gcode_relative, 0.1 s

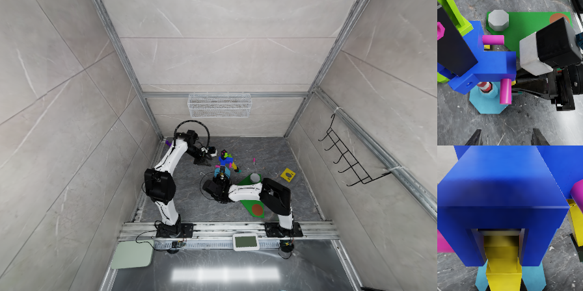R 305 38 120, 93 -11 -34, -13 -99 -4, 17. L 324 113 231, -8 -68 -72, -99 14 -2, 41. Camera -122 65 910, 65 -1 -76, -1 -100 0

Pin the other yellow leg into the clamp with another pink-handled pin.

T1 G91 G1 X-1.3 Y0.8 Z0.2 A0.1 B1.5 C0.0 S0.0
T2 G91 G1 X0.0 Y0.0 Z0.0 A0.0 B0.0 C0.0 S41.4
